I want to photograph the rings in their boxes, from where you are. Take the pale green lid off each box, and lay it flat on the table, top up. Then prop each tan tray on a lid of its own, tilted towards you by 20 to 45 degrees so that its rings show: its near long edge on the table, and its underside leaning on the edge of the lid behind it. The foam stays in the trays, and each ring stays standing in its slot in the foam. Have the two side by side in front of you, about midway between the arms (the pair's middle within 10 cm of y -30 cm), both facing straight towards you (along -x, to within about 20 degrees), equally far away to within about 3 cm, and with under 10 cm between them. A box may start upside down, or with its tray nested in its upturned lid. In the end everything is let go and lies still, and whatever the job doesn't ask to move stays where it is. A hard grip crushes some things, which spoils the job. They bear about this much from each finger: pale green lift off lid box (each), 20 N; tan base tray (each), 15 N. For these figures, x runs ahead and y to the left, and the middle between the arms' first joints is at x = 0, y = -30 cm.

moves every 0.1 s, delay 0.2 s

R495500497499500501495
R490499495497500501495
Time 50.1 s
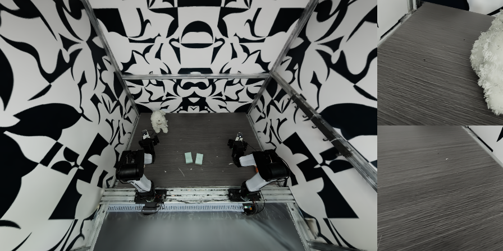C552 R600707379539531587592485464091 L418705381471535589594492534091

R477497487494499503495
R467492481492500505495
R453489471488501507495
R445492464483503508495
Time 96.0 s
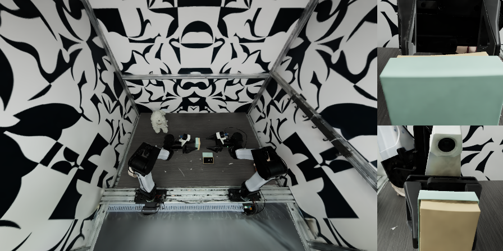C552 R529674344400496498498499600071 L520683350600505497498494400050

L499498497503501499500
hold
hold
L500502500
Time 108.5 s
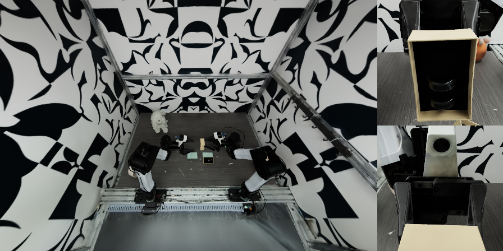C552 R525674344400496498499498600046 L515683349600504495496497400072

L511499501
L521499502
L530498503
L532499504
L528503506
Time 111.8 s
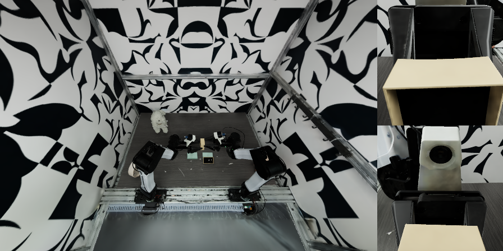C552 R525674344400496499499498600046 L529683349600504496496497400046

R500500499500499500527
R500500500500500500515
hold
hold
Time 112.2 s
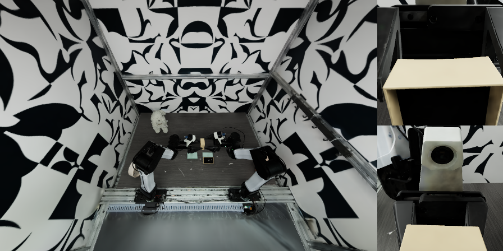C552 R525674344400496498499498600072 L529683349600504496496497400046

hold
R507501500 L497500500
R513501500 L494500500
R526501500499502499500 L490500499
R535502499499503498500 L486500499
R545502496497513495500 L484502497501499503500
R551500493496521493500 L484502495502499506500
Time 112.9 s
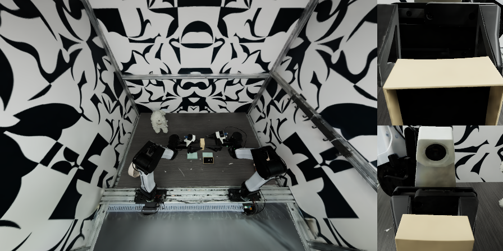C552 R531674346400497502502498600072 L528683350600505496497497400046

R558501493495531489500 L486503490504497513500
R562509498492538487500 L488504489507495519500
R565520501487543486500 L486512487508492529500
R565529501483544487500 L486524487508489538500
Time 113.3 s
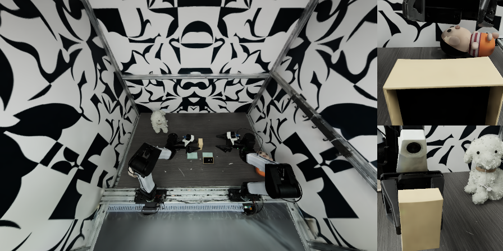C552 R549668346405502530530492595072 L524682349599513500500501400046

R552532501483536490500 L485531486509487545500
R539531499484528493500 L483535485509486549500
R522528498486516496500 L477538485510484551500
R511522497490509498500 L473537487511483552500
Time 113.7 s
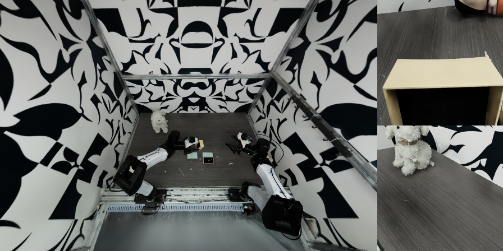C552 R566670350425515564564493576072 L522685346588545514508515402046

R505516497494505499500 L469533490512482553500
R503510498497503499500 L467526493514481552500
R502508497 L466520496515480549500
R501507497 L465520498515480548500
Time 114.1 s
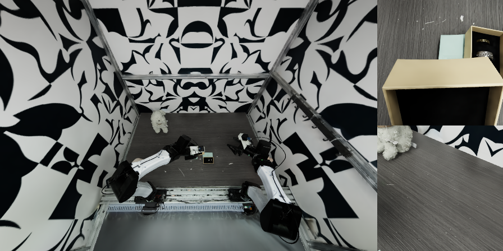C552 R568673350430521568569498572072 L518694341554578531508531405046

R501506497 L465523499512481542500
R501503498 L467521500511482536500
L472523502510485526500
L478524503508488518500
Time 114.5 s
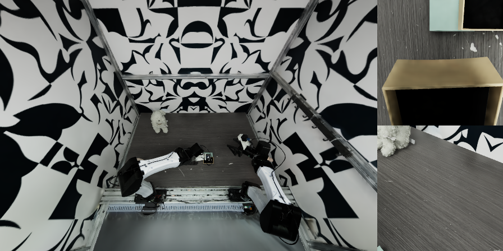C552 R568675349431522568570499571072 L512702338513588545501545411046

L485527504506491510500
L488531503504494505500
L491535501503496502500
L496535501502497500500
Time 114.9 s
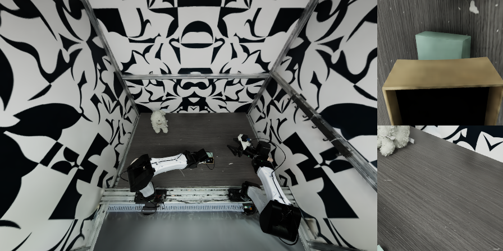C552 R569675349431522569570498571072 L507710339496586550500550414046

L499526502502497499500
L501519502503497498500
L500510502503497498500
L498505501502497498500
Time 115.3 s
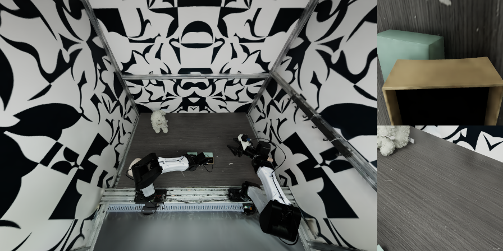C552 R569675349431522569570498571072 L506719339495586550500550414046

L497503500
L496504499
L495504498
L494504498
